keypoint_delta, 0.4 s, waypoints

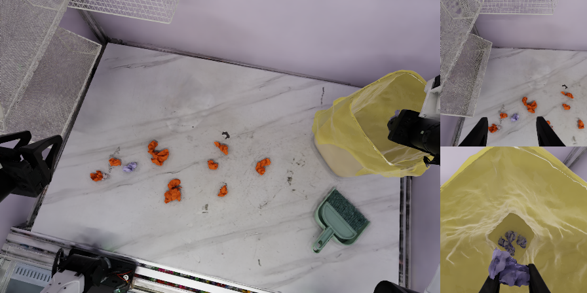R 406 510 186, 18 85 49, 94 -1 -33, 28. L -303 381 114, 13 59 79, 99 1 -16, 47. Camera 770, 0 97 26, 100 0 0

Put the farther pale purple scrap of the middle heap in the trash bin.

R512565535490514474482516479 L500500500505500499496500501
